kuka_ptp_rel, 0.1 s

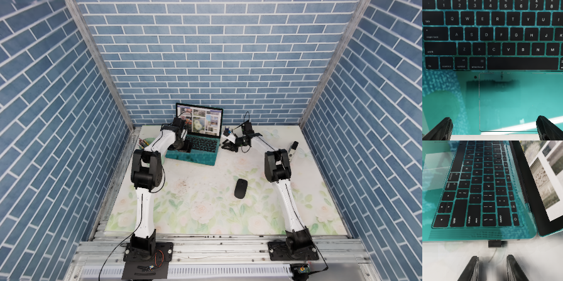R joints 13 157 131 -28 -48 -49, 575 -45 14, 21 82 -53, 97 -23 4, 29. L joints -11 130 110 -51 0 0, 508 206 60, 32 -7 -94, -20 -98 1, 85. Camera -146 39 892, 66 0 -75, -1 -100 0

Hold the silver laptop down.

R: PTP_REL {A1 0.08, A2 0.25, A3 0.06, A4 0.19, A5 0.10, A6 0.08}
R: GRIP(28.3)
L: PTP_REL {A1 0.01, A2 0.18, A3 -0.71, A4 0.96, A5 0.00, A6 0.01}
L: GRIP(84.2)
